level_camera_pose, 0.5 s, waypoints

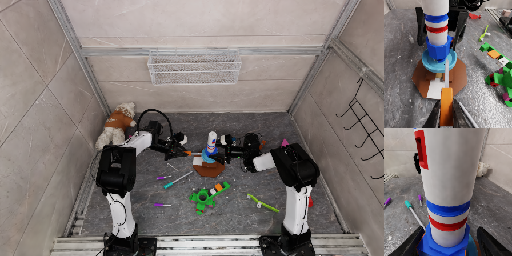R 97 776 510, -98 10 16, 16 -1 99, 68. L -33 774 492, 89 46 -3, -2 -3 -100, 14. Camera 897, 0 77 64, 100 0 0
R524694377402510516516499599068 L492694373589546497498497400014

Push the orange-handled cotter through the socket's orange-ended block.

R524694377401509514514500599067 L492693373589545497498497400000
